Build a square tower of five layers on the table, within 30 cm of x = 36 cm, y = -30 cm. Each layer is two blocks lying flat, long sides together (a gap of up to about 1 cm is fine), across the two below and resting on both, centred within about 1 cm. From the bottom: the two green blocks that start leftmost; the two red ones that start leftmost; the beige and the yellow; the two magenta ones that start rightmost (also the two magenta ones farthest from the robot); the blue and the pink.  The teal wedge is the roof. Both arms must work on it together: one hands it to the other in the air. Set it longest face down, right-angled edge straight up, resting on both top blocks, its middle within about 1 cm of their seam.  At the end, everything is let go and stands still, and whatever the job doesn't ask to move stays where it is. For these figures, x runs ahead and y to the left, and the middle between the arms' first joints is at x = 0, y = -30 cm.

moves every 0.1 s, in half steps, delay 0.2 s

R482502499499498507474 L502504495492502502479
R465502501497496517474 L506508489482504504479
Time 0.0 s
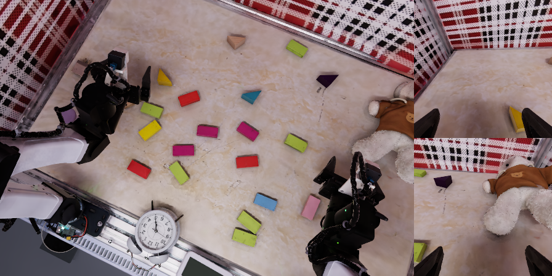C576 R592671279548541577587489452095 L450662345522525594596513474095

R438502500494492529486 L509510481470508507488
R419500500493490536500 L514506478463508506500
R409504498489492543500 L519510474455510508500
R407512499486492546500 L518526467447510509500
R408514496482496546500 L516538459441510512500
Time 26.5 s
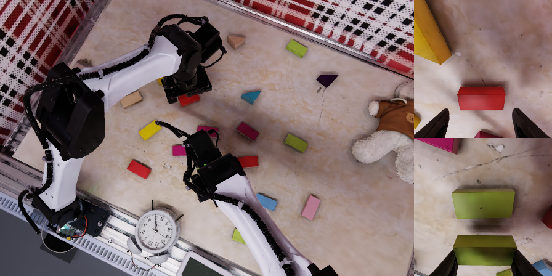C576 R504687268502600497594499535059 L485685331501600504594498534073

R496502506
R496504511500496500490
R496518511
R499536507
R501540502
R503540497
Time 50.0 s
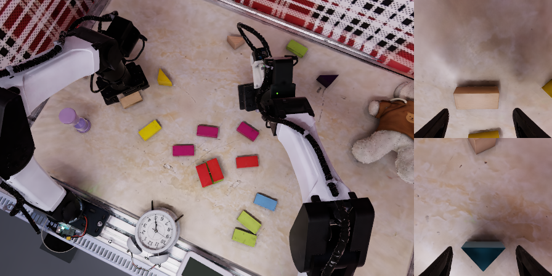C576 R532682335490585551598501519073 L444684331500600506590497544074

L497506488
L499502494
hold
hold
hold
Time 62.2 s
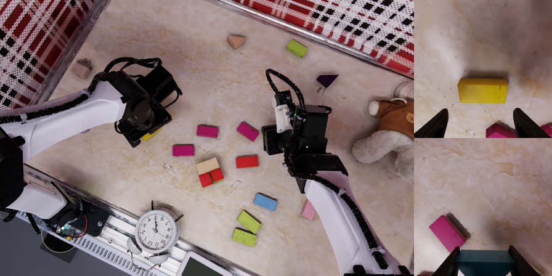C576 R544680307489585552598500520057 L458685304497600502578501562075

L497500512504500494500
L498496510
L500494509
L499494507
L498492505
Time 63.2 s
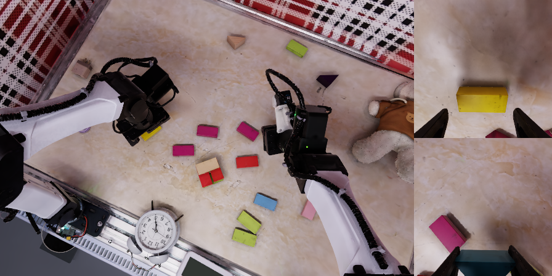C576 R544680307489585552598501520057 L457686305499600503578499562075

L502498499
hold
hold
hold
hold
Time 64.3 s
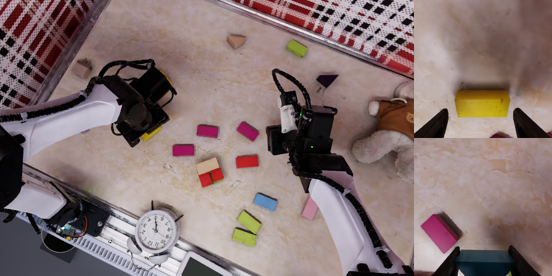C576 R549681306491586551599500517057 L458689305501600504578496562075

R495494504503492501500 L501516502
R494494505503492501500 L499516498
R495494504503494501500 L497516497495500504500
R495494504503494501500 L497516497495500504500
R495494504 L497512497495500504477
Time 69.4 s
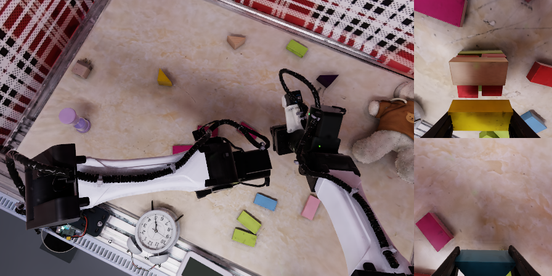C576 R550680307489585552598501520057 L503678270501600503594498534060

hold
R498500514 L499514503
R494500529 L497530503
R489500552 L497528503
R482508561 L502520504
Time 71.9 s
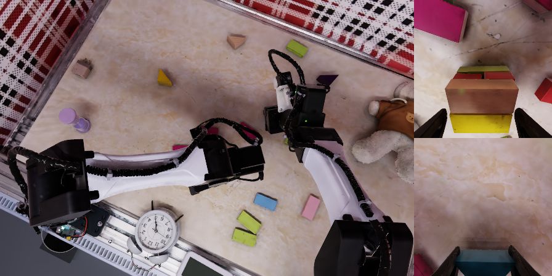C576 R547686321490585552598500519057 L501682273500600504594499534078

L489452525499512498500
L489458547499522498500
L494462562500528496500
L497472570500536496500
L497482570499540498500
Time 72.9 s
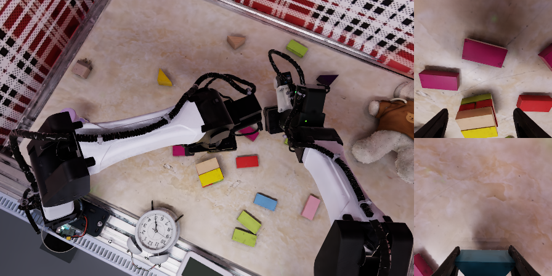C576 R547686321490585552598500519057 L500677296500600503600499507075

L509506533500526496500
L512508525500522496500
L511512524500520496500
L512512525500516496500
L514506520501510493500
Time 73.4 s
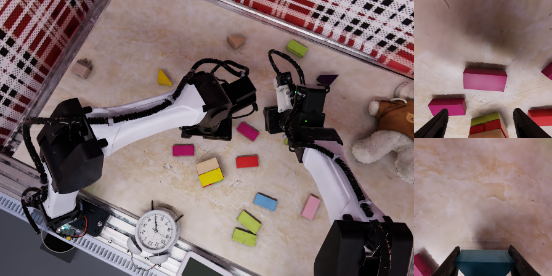C576 R547686321490585552598500519057 L498681303499600502600501492075

L517502512503506492500
L517504508503504492500
L515508504501502493500
L512514503
L509520500
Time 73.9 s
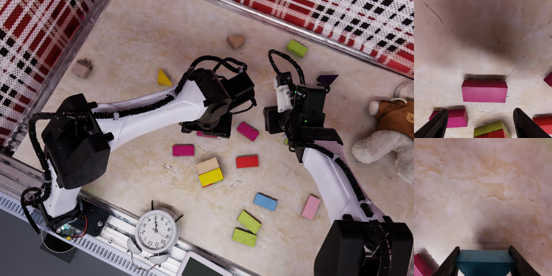C576 R547686321490585552598500519057 L499683306501600503599500487075

L505518497
L504514498
L505506497
L506504499
L504504498
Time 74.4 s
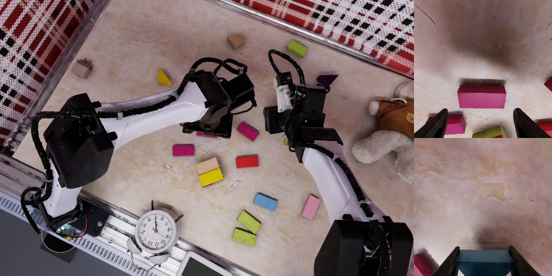C576 R547686321490585552598500519057 L500685306501600503599499487075

L504504498
L503504497
hold
hold
hold
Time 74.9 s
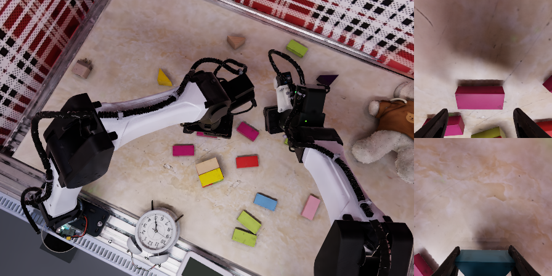C576 R547686321490585552598500519057 L500686306502600503599498487075

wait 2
R498512501495496498500 L498518501
R496524502489494496500 L496536502
R497528503492494497500 L496538502
R497528508495494498500 L502532504
R498522505 L505514506
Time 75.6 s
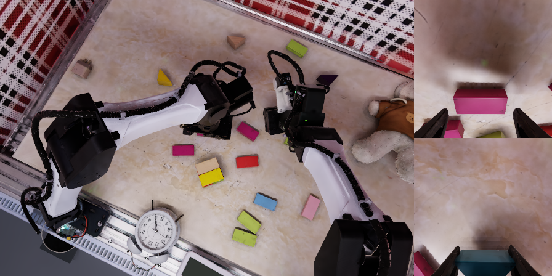C576 R547688321490587549598500520057 L499690305501600502599499487075

R496514506 L508504507
R497508508 L504500505
R497508508 L502500504
R497508508
R497508508
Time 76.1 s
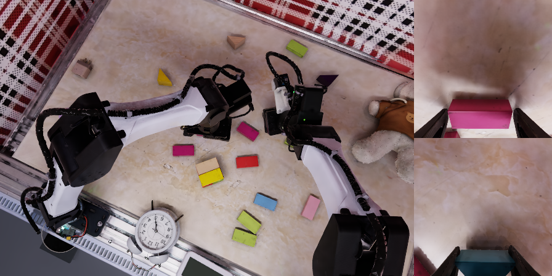C576 R547689320490587548598500521057 L500692305502600502599498487075

R497506508500498500519 L499500503500500500477
R497502508502498499519 L499500503500500500477
R498498505502500499513 L501500502500500500487
L500500500500500500493
L502500499500500500493
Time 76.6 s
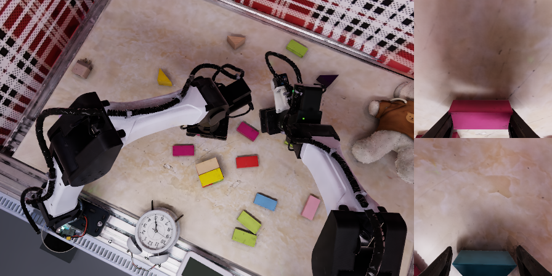C576 R547691321490587547598500522075 L500692306503600502599498487059

L502500499500500500493
R498466501 L500452500
R498436501 L499406498
R500410500 L502402490500512500490
R500394496 L503414479502522499490
R509398467497494493500 L499436459502538499490
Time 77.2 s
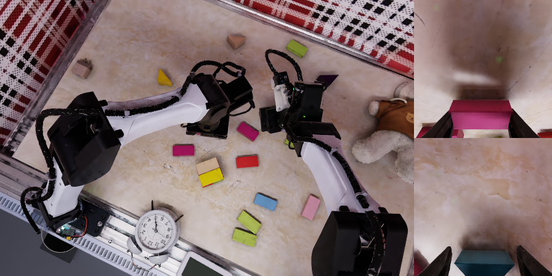C576 R547688322490588547598500522075 L501686307502600502599498487059

R517412441493486485500 L501444451502548499490
R525446416486480480500 L510438445503556497490
R533476401483478477500 L507434444503558497490
R535502391477474475500 L504434447503558497490
R541512388477474475500 L505436449503558497490
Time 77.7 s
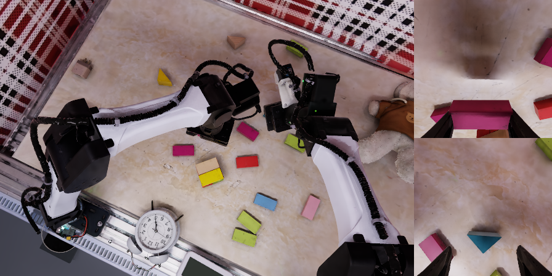C576 R547674316491589544595494531075 L502680299501600500593500462059

R543506394479472474500 L505444449502558495490
R542498395480472476500 L507450448504558494490
R541494397481470478500 L509456447504558494490
R541496397482470480500 L507462448504558494490
R541502393478468481500 L505466449502558495490
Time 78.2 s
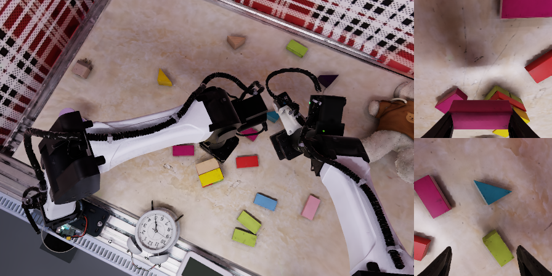C576 R553678298497595531587487548075 L504676291501600499575499434059

R540504391478468481500 L505468449502560495490
R537504390477466484500 L506468451504560494490
R535504389476466487500 L507470448503560492490
R535504389475466489500 L506486460503546492490
R533504390475464489500 L507500472503534492490
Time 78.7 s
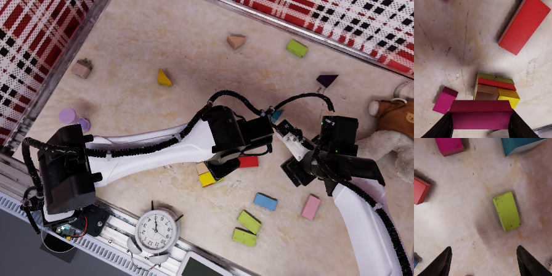C576 R560681281501598520575486565075 L505676281499600498548498412059

R531506386474464492500 L509496487504520489490
R527506388474464492500 L512486492504512489490
R520502409478472495500 L515476495504508489490
R516502420480476496500 L513474494504506489490
R514502425482480499500 L511474495505506491490
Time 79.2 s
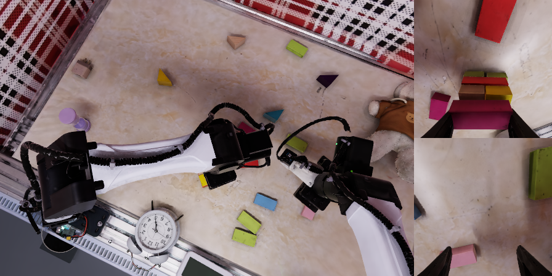C576 R566682265503600509560491580075 L505679278499600497536498407059

R513504423482482499500 L511474495505506491490
R511502429482484499500 L509474496503504492490
R505500440485486500500 L506478499503502492490
R502504448487490501500 L503486503
R501508451489494501500 L501496502
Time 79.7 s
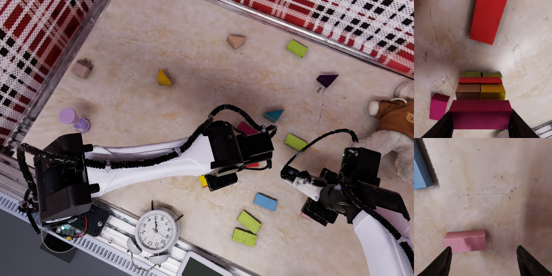C576 R569684259504600504550495586075 L506676277502600498534498406059

R500510453489496501500
R501510460491498500500 L498506501
R502510466494498501500 L497506499
R503510468 L497506499
R502506471 L497506499
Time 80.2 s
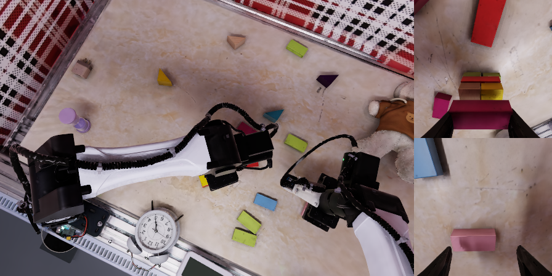C576 R569686255503600501547498588075 L507675278504600499534498406059

R501502473 L497504499
R499502474
R498502472494502501500
R500502471494502501500
R499500474494502501500
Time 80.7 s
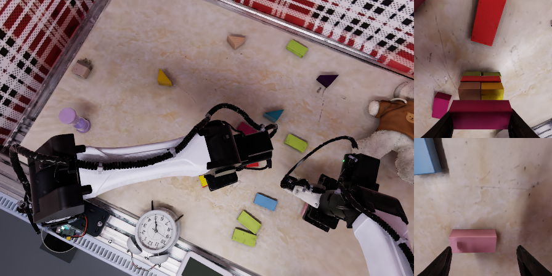C576 R569687255503600501546497589075 L506676277504600499534498406059

R501494482
R499494487
R498498490
R497500493
R498502496
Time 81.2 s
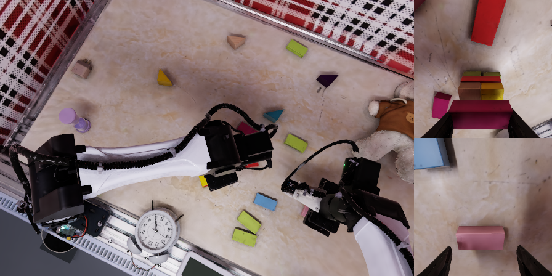C576 R569687252503600500547499588075 L506676277504600499534498406059

hold
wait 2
L498508505
L497514508
L497518508
L499520507
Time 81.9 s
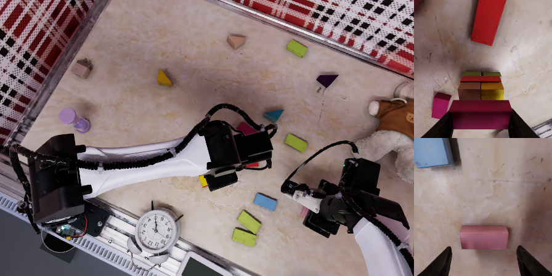C576 R569687251503600499547500588075 L506676277503600499534498406059

L503520505
L503520505
L503516505
L503512505
L503510505
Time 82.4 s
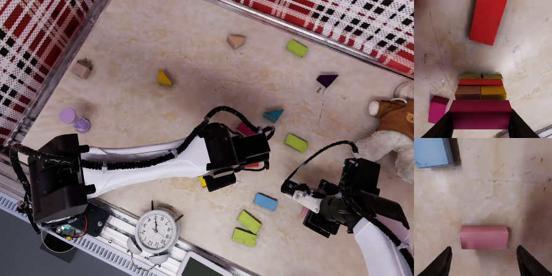C576 R569687251503600499547500588075 L506679277504600499534498406059

L500508504
L500508504
L500508504
L498508505499500503520
L499508503499500503520
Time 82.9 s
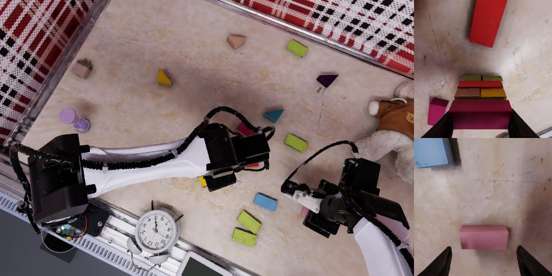C576 R569687251503600499547500588075 L506679277504600499533498406059

L500504504499500503515
L500500504
L500498504
L501494502
L502462499
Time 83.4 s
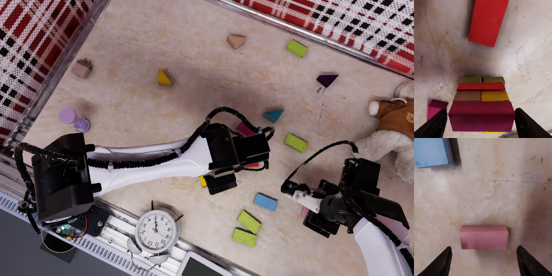C576 R569687251503600499547500588075 L506681278503600499533498406078

L502430499
L515428513505492496500
L518440525507484492500
L527468540511472490500
L537486556515462489500
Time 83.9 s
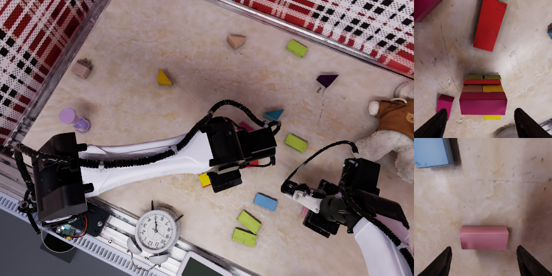C576 R569687251503600498547500588075 L509672280506600501534498406078

L549506563517456483500
L554522565518456483500
L560528567519454478496
L570524569519454474500
L574520574520454471500
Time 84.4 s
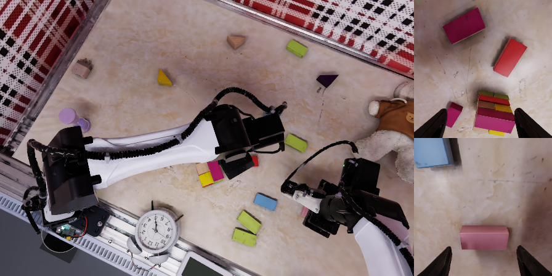C576 R569687251503600498547500588075 L516673290511599511554503416077

L572516570519456469500
L557510555517464475500
L548512546514470478500
L544510539512474479500
L544512537510476480500
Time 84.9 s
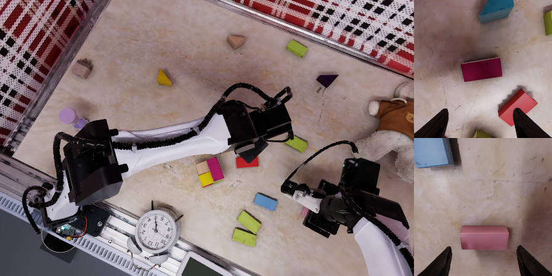C576 R569687251503600498547500588075 L524679300518596522572503430075

L537512536509478482500
L531506528508482485500
L524504522508488488500
L520504515507492490500
L517510512505494491500
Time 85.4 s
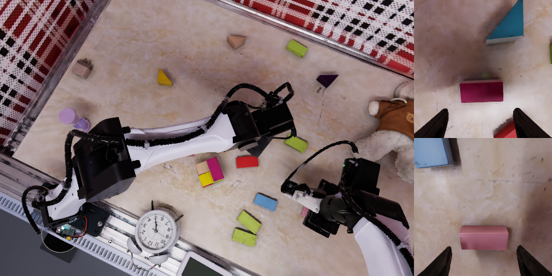C576 R569687251503600498547500588075 L528682304522594527578500437075

L511516510504494494500
L509522509504494494500
L506522508503494497500
L503520505504494498500
L503514505
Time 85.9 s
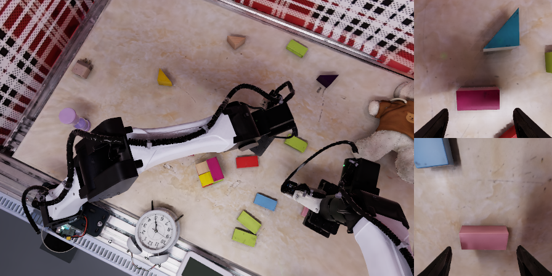C576 R569687251503600498547500588075 L530683305524593529579499438075

L503510505
L503510505
L502510504
L499510503
L498508501
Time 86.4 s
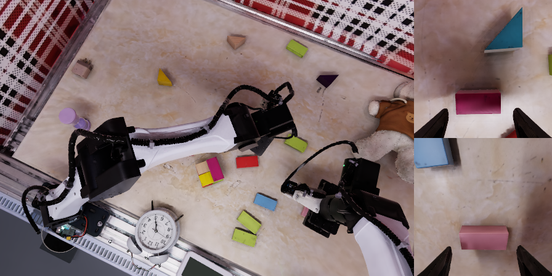C576 R569687251503600498547500588075 L531684306524592530579499439075

hold
hold
hold
hold
hold
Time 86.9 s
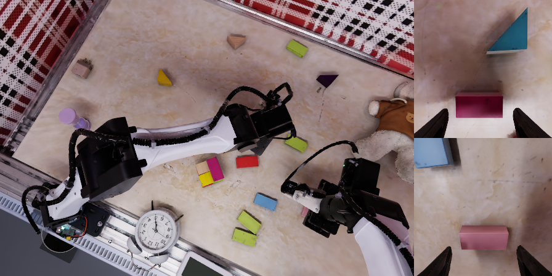C576 R569687251503600498547500588075 L530685306524592531580499440075

L500516500
L498534501
L498538501
L501534502
L504514505
L507500506
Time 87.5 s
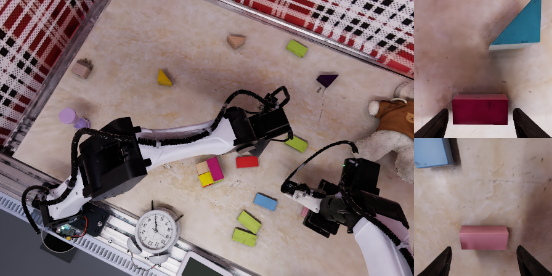C576 R569687251503600498547500588076 L529691306523593530580500440075

L504496505
L502498504
hold
hold
L499498503499502498477
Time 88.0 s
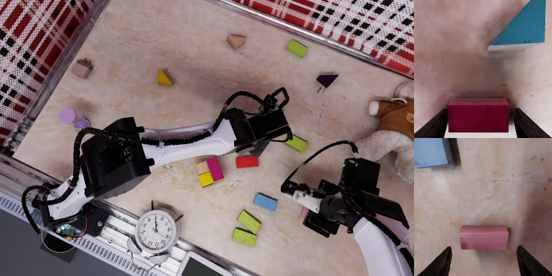C576 R569687251503600498547500588076 L530691306524592531580499440075

L499498503499500498477
L500498500498502501488
L499496498498502501493
L499496498498502501493
L501496497498500501493
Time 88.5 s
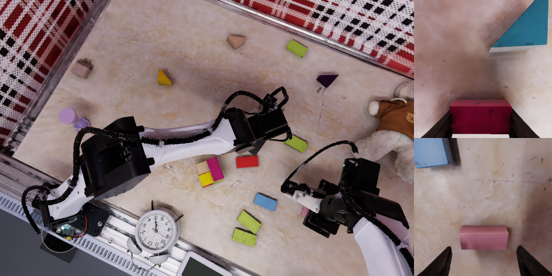C576 R569687251503600498547500588076 L530691307524592531580499440059

L500450496
L500402496
L489396485499506498490
L479404474500512496490
L457422456498520496490
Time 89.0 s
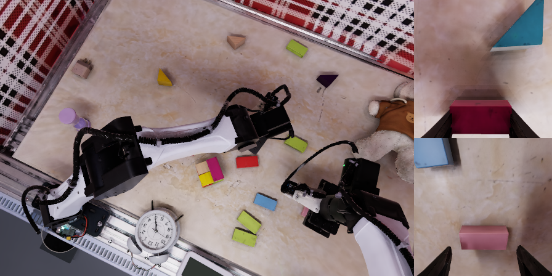C576 R569687251503600498547500588076 L530685307523593530580500440059

L451430446499526498490
L453434440498530496490
L460432442501532493504
L462432438501534493500
L465432435500534491490
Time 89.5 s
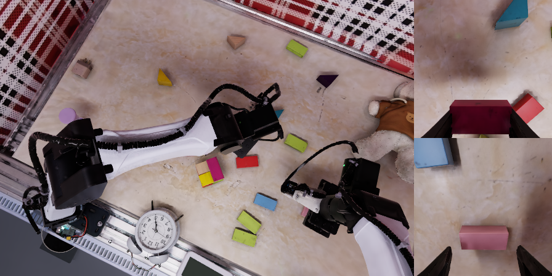C576 R569687251503600498547500588076 L518676300523594526572501431059

L465440435502534490490
L458450433500536491490
L455466431500536491490
L457476432500538491504
L459482431501538488500
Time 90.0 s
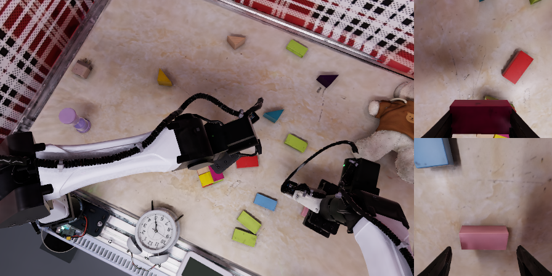C576 R569687251503600498547500588076 L507669289528594520558500418059

L466482436501536488490
L482480451502528486490
L493486461502524486490
L497494466502520486504
L496500467501518488500
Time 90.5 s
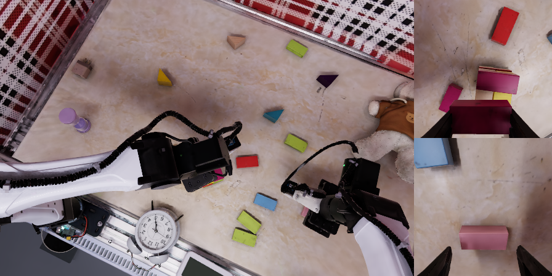C576 R569687251503600498547500588076 L498669279531594514542500409059

L499496470501516488490
L507488477500512487490
L512488483500508487490
L516492486500506487490
L516496488501506488504
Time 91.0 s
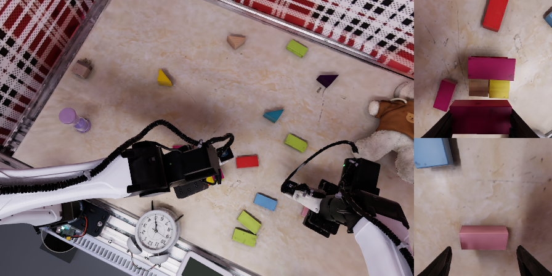C576 R569687251503600498547500588076 L495672276532594513536500407059

L515500489501506488500
L516502488499504489490
L515500489500504491490
L516494488500504491490
L515492489500504491504
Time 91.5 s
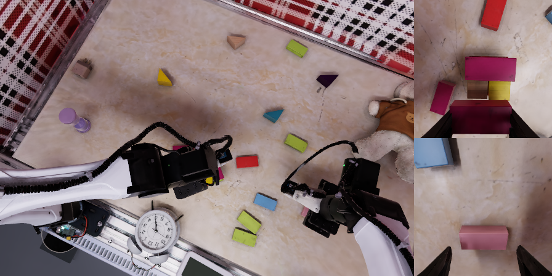C576 R569687251503600498547500588076 L495674276533593513535500406059

L512494488498504492490
L512494488499504494493
L512494488499504494493
L511492490499504494493
L508494494
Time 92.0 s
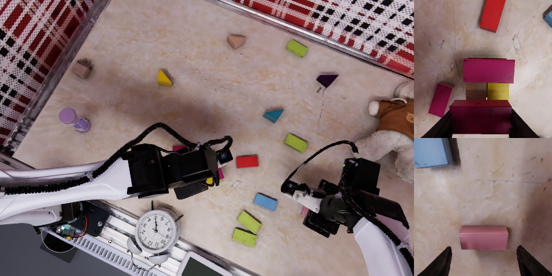C576 R569687251503600498547500588076 L496674275535593512534500406059

L504494498
L502494499
L500494500
L500496500
hold
